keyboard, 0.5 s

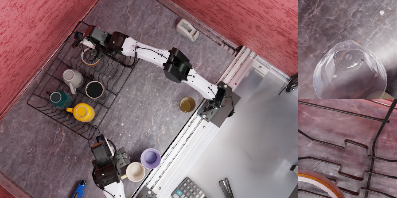R -251 1239 421, -55 82 17, 29 -1 96, 9. L -151 1211 -67, -7 98 17, 92 0 40, 94. Camera 1352, 0 99 15, 100 0 0

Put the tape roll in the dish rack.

R> a2 f15 s1 e1 x9 L> a1 s1
